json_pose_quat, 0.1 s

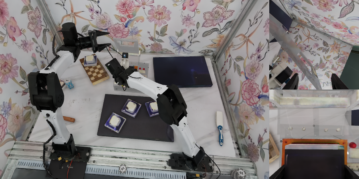R 450 61 141, 78 -4 -62, -5 -100 0, 87. L 513 157 320, 41 -91 -7, 39 11 91, 54. Camera -149 -29 865, 55 4 -83, 7 -100 1
{"right": {"position": [0.450, 0.061, 0.141], "rotation": [0.010, 0.899, -0.021, 0.437], "gripper": 0.087}, "left": {"position": [0.513, 0.157, 0.320], "rotation": [0.681, 0.669, 0.297, 0.003], "gripper": 0.054}}

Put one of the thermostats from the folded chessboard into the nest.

{"right": {"position": [0.454, 0.063, 0.127], "rotation": [0.013, 0.904, -0.019, 0.427], "gripper": 0.070}, "left": {"rotation": [0.681, 0.668, 0.298, 0.003]}}
